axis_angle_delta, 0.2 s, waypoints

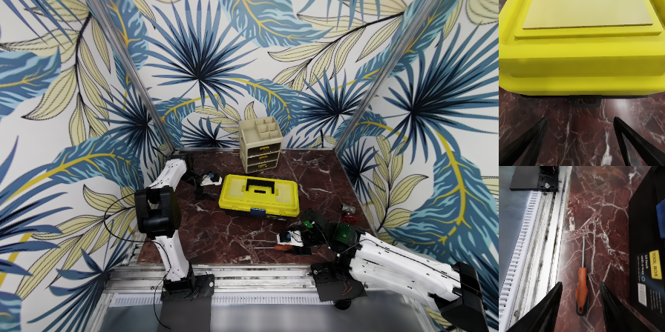R 103 -92 100, 4 64 -77, 100 -4 2, 53. L 365 201 117, -12 -67 -73, -98 20 -3, 90. Camera -28 79 797, 62 -7 -78, -9 -100 2

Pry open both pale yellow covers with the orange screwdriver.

right position: 0.1 -1.1 -1.6; rotation: -0.97 0.25 0.02 4.1; gripper: 5.1
left position: -0.5 -0.4 0.3; rotation: -0.59 0.81 0.05 2.4; gripper: 8.9
